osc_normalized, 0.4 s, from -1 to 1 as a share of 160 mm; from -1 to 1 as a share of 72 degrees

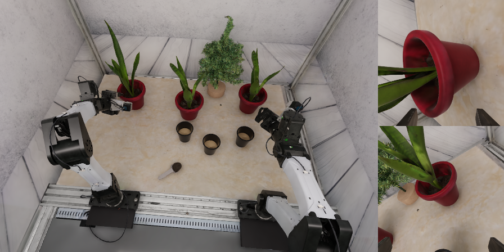R 328 -312 225, 90 -3 -43, -24 -86 -45, 95. L 427 363 141, 72 -31 -62, -63 9 -78, 55. Camera -174 -5 881, 55 3 -84, 7 -100 1

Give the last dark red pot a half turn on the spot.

[0.000, 0.000, 0.000, 0.000, 0.000, 0.000, -0.99, 0.097, -0.008, -0.053, 0.008, -0.011, 0.008, -0.15]
